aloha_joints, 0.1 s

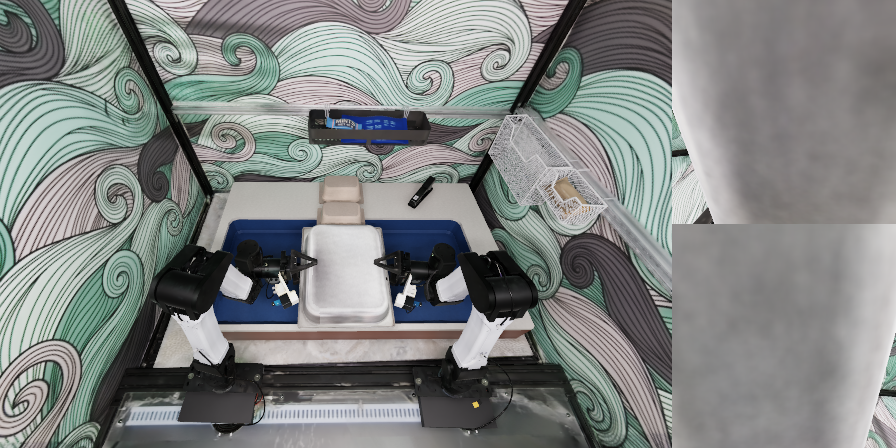R joints 6 105 25 75 -80 -100, 274 -108 153, 7 100 -2, -9 2 100, 63. L joints -12 103 25 74 74 99, 266 80 159, 7 -100 -2, 9 2 -100, 61. Camera -142 21 857, 63 -1 -77, 2 -100 2
[-0.210, 1.791, 0.430, 1.285, 1.284, 1.736, 0.66, 0.106, 1.831, 0.439, 1.307, -1.392, -1.737, 0.69]

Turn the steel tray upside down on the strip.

[-0.203, 1.808, 0.422, 1.177, 1.342, 1.770, 0.20, 0.106, 1.828, 0.432, 1.182, -1.462, -1.777, 0.22]
